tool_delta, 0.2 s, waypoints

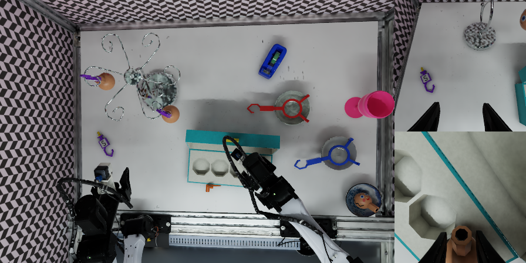R 89 1007 -143, -25 95 16, 64 4 77, 34. L -330 850 -145, -1 71 71, 100 0 0, 48. Camera 1071, -10 99 -2, 100 10 0

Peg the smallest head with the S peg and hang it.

R498499503501500500500 L500500500500500500501
